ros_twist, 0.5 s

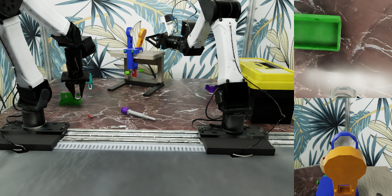R 466 -47 261, 38 92 11, 93 -38 0, 58. L 226 237 62, 25 7 -97, 21 -98 -1, 23. Camera -658 -73 354, 95 4 -32, 4 -100 0

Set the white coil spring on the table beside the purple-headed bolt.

right_twist: {linear: {x: 0.000, y: 0.000, z: 0.000}, angular: {x: 0.00, y: 0.00, z: 0.00}}
right_gripper: {position: 0.058}
left_twist: {linear: {x: 0.037, y: -0.120, z: 0.013}, angular: {x: -0.02, y: -0.02, z: -0.44}}
left_gripper: {position: 0.000}
